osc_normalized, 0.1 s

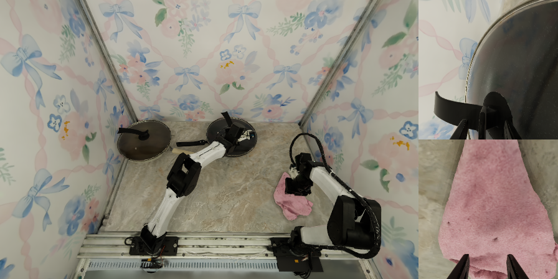R 222 -334 58, 1 -1 -100, -14 -99 1, 41. L 542 -67 142, 85 -20 -49, -53 -19 -83, 39. Camera -118 78 882, 63 -1 -77, 1 -100 1

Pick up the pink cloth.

[0.001, 0.002, -0.001, 0.000, 0.000, 0.000, 0.13, -0.001, 0.000, 0.002, -0.002, -0.004, 0.002, 0.18]
